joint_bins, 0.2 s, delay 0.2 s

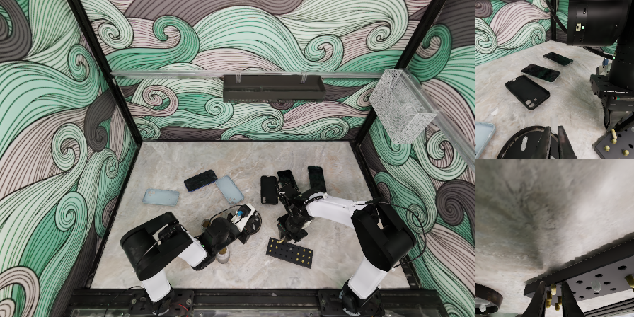R joints 33 100 55 -45 -15 90, 210 -116 27, -14 21 -97, -84 -55 0, 16. L joints -49 98 19 67 0 0, 257 2 114, 63 -74 -22, -76 -65 -1, 10. Camera -135 62 908, 64 0 -77, 0 -100 0

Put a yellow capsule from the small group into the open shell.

128 130 128 128 127 128 8 128 128 128 128 128 128 18
